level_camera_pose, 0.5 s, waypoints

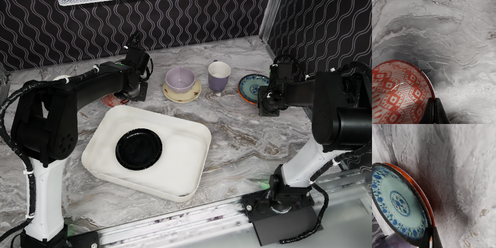R 279 689 545, 1 83 56, -3 56 -83, 4. L -194 662 565, -18 85 49, 97 23 -4, 4. Camera 723, 0 84 55, 100 0 0
R570672386501583556497556417004 L452666391482585549597523496004

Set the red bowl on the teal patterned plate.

R569654386501581559498559419000 L451657391482585550597523497000
